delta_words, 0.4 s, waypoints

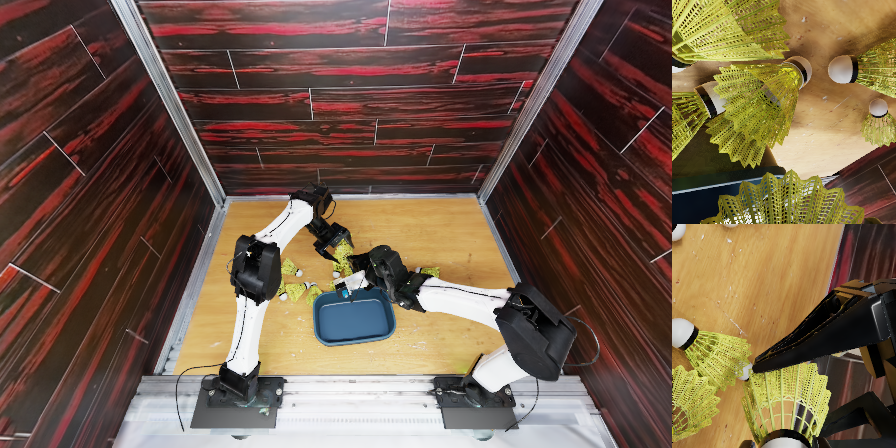R 35 726 441, -57 50 65, -28 -86 41, 24. L 12 750 491, 58 79 -21, 70 -35 63, 62. Camera 884, -2 77 63, 100 2 0

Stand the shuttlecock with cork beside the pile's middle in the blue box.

R tipaway 0 close 5 L left 12 up 5 near 4 tipnear 1 cw 1 tipleft 2 open 24
